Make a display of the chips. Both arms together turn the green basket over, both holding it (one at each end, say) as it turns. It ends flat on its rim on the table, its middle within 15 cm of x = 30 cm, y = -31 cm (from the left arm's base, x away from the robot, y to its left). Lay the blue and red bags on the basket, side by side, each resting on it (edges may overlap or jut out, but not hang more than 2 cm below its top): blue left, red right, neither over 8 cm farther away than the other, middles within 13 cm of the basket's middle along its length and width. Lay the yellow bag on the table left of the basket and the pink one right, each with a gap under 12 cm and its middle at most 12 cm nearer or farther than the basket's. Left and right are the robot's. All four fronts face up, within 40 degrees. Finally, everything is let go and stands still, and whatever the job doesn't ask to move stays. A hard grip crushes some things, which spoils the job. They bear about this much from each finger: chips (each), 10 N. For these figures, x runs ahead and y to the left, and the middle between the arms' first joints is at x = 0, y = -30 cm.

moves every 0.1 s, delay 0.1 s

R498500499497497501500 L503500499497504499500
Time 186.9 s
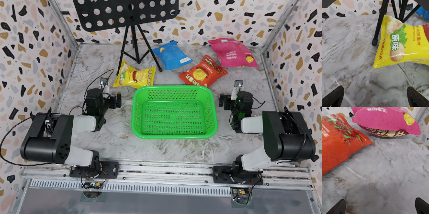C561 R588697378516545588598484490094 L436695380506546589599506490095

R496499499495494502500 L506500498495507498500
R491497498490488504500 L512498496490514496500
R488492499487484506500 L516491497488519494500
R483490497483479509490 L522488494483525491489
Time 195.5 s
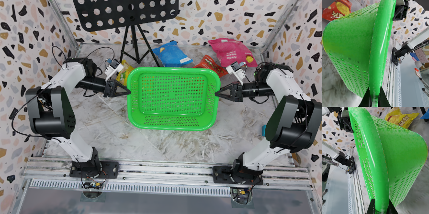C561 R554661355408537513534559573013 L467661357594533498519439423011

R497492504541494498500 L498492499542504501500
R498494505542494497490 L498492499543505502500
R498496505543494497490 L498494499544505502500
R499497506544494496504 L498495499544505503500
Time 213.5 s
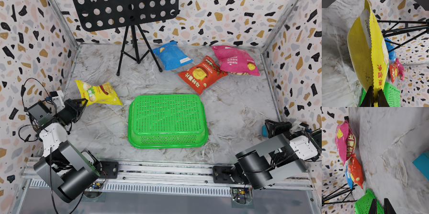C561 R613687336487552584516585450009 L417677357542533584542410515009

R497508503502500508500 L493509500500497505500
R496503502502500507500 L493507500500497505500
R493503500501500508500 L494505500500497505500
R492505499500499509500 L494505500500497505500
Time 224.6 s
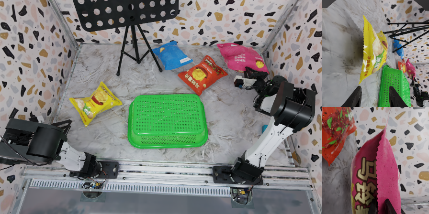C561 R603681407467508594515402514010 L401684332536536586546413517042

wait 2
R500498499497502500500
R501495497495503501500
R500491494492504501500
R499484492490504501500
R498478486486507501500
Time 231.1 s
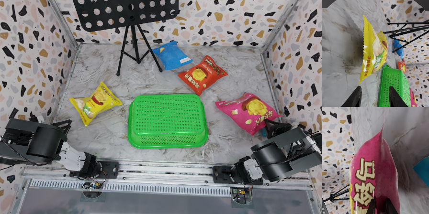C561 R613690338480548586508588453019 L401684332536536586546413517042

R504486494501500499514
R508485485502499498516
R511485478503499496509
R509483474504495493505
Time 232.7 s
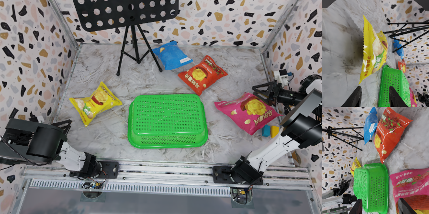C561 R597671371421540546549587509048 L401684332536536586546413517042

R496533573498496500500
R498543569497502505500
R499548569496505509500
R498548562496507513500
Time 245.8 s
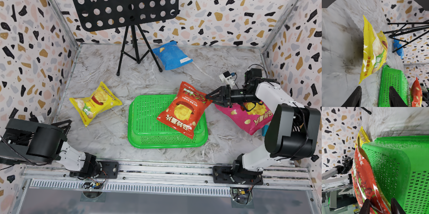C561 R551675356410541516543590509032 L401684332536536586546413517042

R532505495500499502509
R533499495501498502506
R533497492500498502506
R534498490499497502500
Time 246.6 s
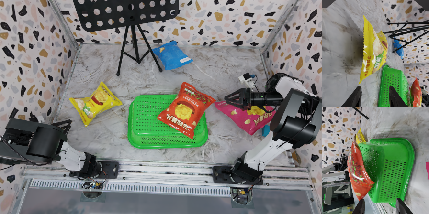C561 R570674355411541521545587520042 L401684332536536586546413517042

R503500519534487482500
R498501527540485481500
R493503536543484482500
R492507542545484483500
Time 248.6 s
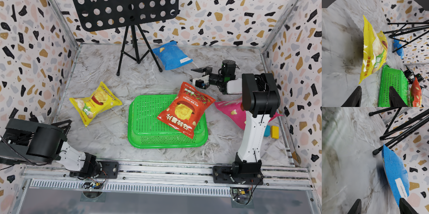C561 R534698411414522545498409541051 L401684332536536586546413517042

R487497534540503496500
R492497527532504497500
R498497519521505498500
R502498514514505499500
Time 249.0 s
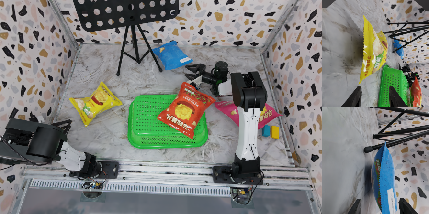C561 R530697417414513549495401516051 L401684332536536586546413517042

R503501510508505499500
R504504509505504500500
R504506508503504500500
R503507508502504500500
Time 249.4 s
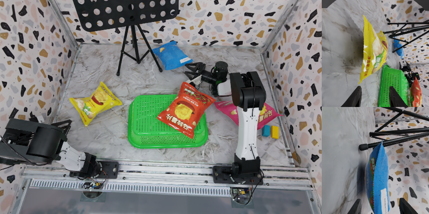C561 R530695418414510551494401510051 L401684332536536586546413517042

R503507506501503500500
R502504505
R502500503
R501499502
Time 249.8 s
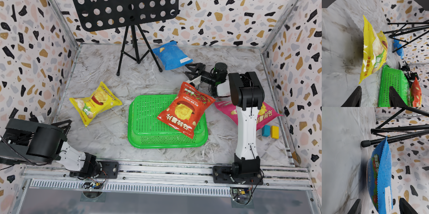C561 R531697419416510553494401509051 L401684332536536586546413517042

hold
hold
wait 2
R492502505
R482503510499500501500
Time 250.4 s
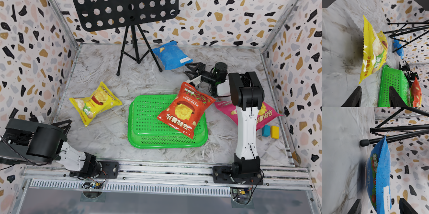C561 R531697420416509553495400508051 L401684332536536586546413517042

R474503514
R468505513497500501500
R470505512496501501500
R475506513495501500500
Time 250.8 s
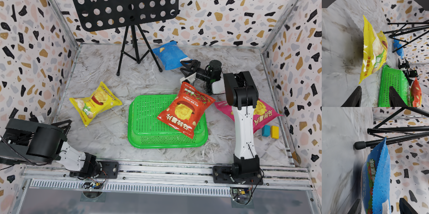C561 R521696425415507552495400505051 L401684332536536586546413517042

R485506509495502500461
R493505505495502500461
R497498504495501500479
R497494505494501499500
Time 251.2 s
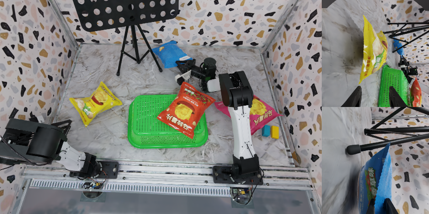C561 R519696428416507553496400506013 L401684332536536586546413517042

R494485508496500499500
R492478510
R492479507
R493483503
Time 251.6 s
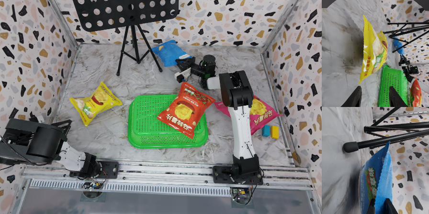C561 R518694431416509553495401509013 L401684332536536586546413517042

R495488499499500500493
R496487499500500500493
R497486499
R497486499
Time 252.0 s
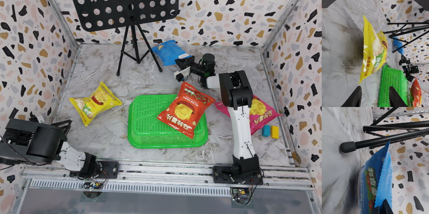C561 R517694431416510553495401510004 L401684332536536586546413517042

R497487499
R497488499
R499491499
R500495499
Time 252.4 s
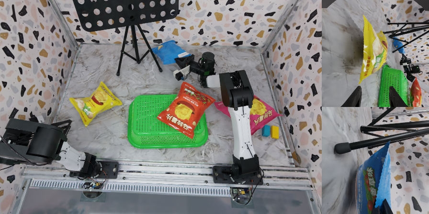C561 R517691431416510554495401510003 L401684332536536586546413517042

R502488500
R503479500
R508467500
R513459500
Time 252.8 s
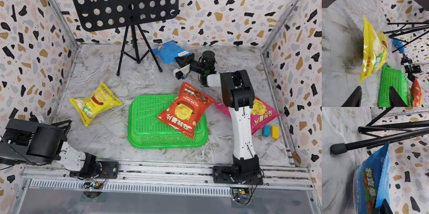C561 R517688431416511553494401511003 L401684332536536586546413517042

R516461500
R516468500
R515484500
R510496500
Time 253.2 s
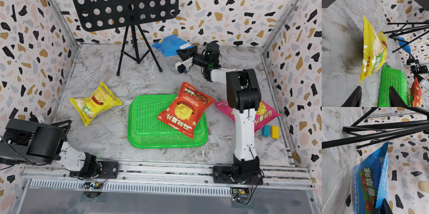C561 R519676431416509554495401510003 L401684332536536586546413517042

R506501500
R504500499
R504498499
R504498500
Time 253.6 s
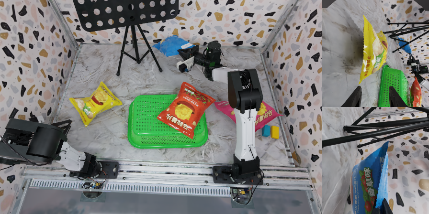C561 R520676431416511553495401511003 L401684332536536586546413517042

R504498500
R504498501
R503498501
R501498500
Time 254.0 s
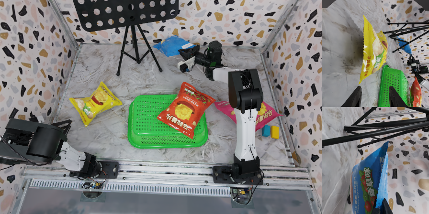C561 R521676431416510553495401511003 L401684332536536586546413517042

hold
hold
hold
hold
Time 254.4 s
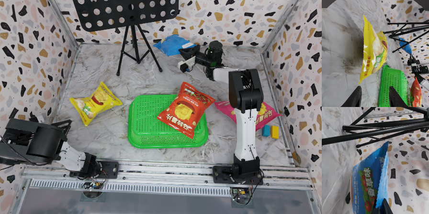C561 R521675431416509553495401510003 L401684332536536586546413517042

hold
R499502500
hold
hold
hold
hold
R500502500
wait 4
R501497499496502500500
R502493497494503499500
R504484494488505497500
R506471493485508495500
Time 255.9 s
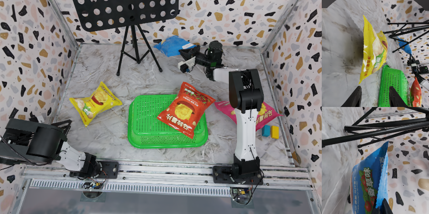C561 R522676430417513554494401515003 L401684332536536586546413517042

R509458488481511493500
R510454484476514491500
R509455478472516491500
R509457475470517491500
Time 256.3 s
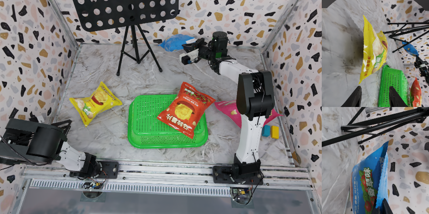C561 R525657426426529560491406534003 L401684332536536586546413517042

R508461469466517493500
R508464466462516496500
R504469460456514502500
R500471453452513507500
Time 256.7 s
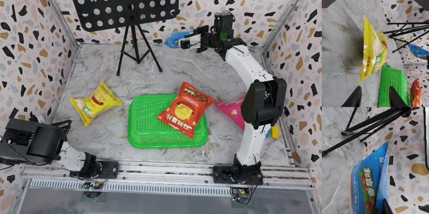C561 R526639418434546559496419559003 L401684332536536586546413517042

R492479446448511512500
R484489443444509515500
R470507440441505517500
R460518438438502519500
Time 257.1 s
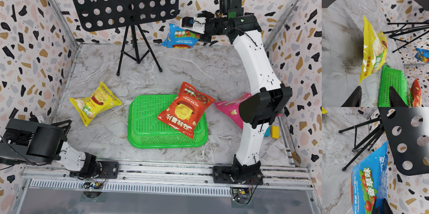C561 R521626405429554545514447584003 L401684332536536586546413517042

R449526434437497519500
R442524433439495519500
R440527435441492517500
R441531438442490515500
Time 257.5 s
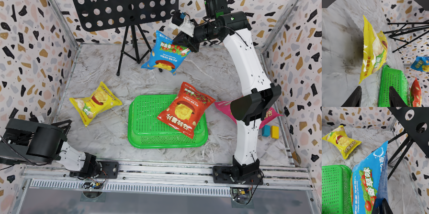C561 R505631389419556518515491598003 L401684332536536586546413517042

R448540440441490510500
R454547443441491505500
R467551447444494495500
R477552449448497488500
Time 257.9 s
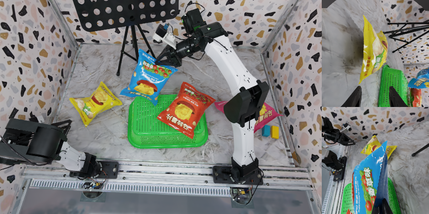C561 R490644373415551484507540591003 L401684332536536586546413517042

R489548460458499486500
R498543468465501485500
R501538479474501490500
R501537486481501494500
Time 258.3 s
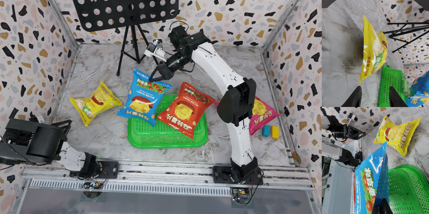C561 R488656365421553470513563576003 L401684332536536586546413517042

R500530489486500496500
R499517493491499498500
R497505496496499500500
R497504496496499500500
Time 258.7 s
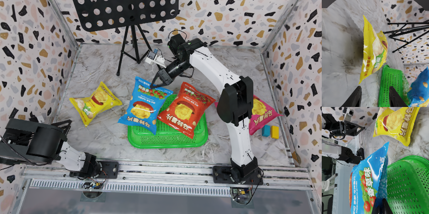C561 R488662363422553466516569570003 L401684332536536586546413517042

R497504496496499500500
R497504496496499500500
R498504496496499500500
R498504496496499500500
R498504496497499500500
R499503497
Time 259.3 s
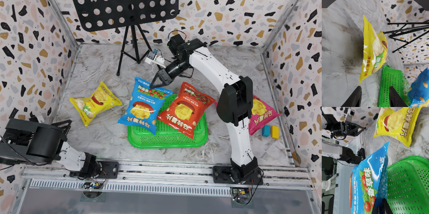C561 R488663362422551464515571569003 L401684332536536586546413517042

R500502498
R501502499
hold
hold
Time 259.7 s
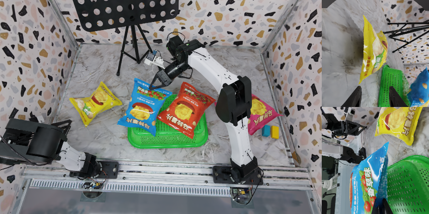C561 R487663362422551463515572568003 L401684332536536586546413517042

hold
R501501501500500500515
R501503502500500500515
R500511508500500500511
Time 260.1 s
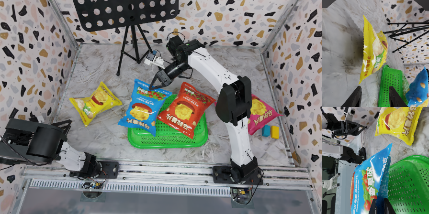C561 R487663362422551463515572568017 L401684332536536586546413517042

R500519513
R499526517500500500505
R499527518
R501524519502501502508
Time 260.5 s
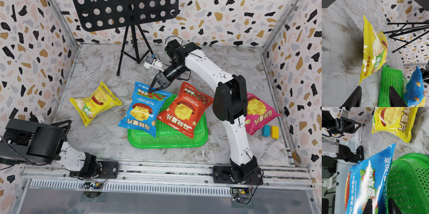C561 R487673364424552460515573566024 L401684332536536586546413517042

R503522520503501502506
R511513521503501502515
R520507523502501502512
R530498525502501502508
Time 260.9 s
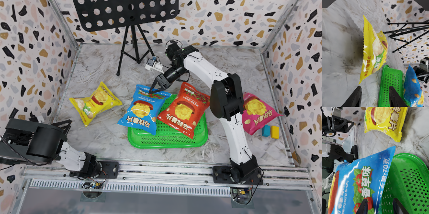C561 R490679370423552462515572568040 L401684332536536586546413517042

R538492524
R533477517501502502500
R525465509500503502500
R516460501500503502500
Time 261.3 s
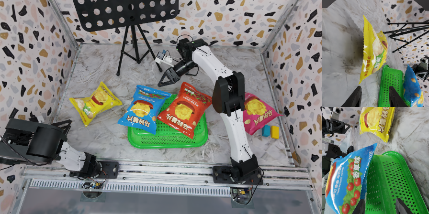C561 R499673378421552467516569570042 L401684332536536586546413517042

R511458498500503503500
R507469495499503502500
R505476495
R505479496
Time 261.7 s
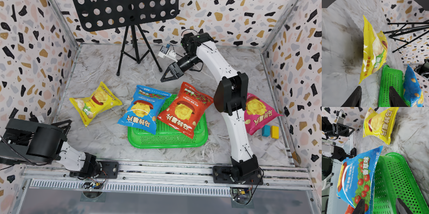C561 R500669377420551467516570570042 L401684332536536586546413517042

R505482497
R505483497
R505483497
R504485498
